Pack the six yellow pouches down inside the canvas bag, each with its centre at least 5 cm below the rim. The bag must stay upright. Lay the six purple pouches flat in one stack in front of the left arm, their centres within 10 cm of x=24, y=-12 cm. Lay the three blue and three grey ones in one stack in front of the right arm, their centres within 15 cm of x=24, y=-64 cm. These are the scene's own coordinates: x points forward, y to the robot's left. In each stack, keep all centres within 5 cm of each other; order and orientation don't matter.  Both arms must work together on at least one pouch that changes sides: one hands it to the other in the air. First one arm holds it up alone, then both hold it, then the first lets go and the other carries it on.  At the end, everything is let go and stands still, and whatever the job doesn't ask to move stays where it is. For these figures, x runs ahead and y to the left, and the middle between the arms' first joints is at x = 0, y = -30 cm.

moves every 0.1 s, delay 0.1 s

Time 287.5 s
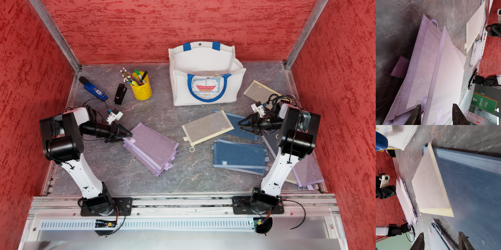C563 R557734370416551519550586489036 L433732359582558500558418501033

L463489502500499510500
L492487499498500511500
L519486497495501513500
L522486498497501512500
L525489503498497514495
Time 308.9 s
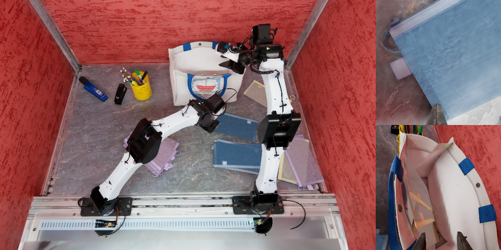C563 R535675413433559545525462589032 L525743375523594523571500430000

R525510472481510513500 L499512502
R528514471478513514500 L498512501
R528509475481515515500 L496511499
R526511476481515515500 L494511497
R524513476481515515500 L492511496498500503500
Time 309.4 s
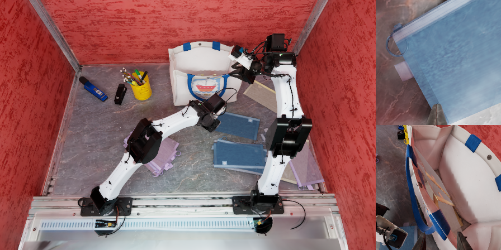C563 R545682402431561540543489590032 L527743377527593526571499430000

R524514479482515515500 L492511495498500503500
R523516480482515516500 L492511495498500503500
R523518480482515516500 L492510495498500503500
R522518480482515516500 L492510495498500503500
R522518480482515515500 L492510495497500504500
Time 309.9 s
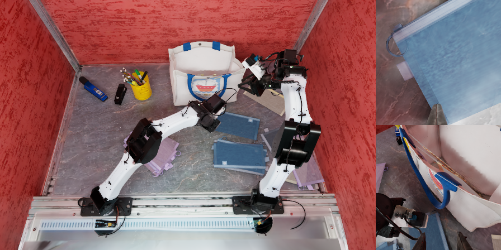C563 R555691394430560539559518579032 L527743377528592526571499430000

R521518480482515515500 L492510495497500504500
R521519481482515515500 L492510495497500504500
R520520481482515516500 L492510495497500504500
R520522481482515516505 L492510495497500504500
R519522480482516516505 L492510495497500504500
